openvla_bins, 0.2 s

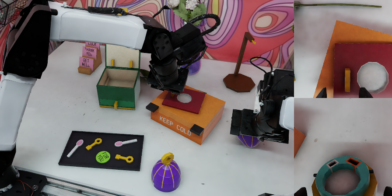R 294 87 686, 13 25 96, 97 16 -18, 91. L 71 -27 741, 16 37 92, 94 24 -26, 35. Camera 566, 0 -77 -64

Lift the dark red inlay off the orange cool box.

125 123 112 127 127 127 255 129 130 132 127 129 128 100
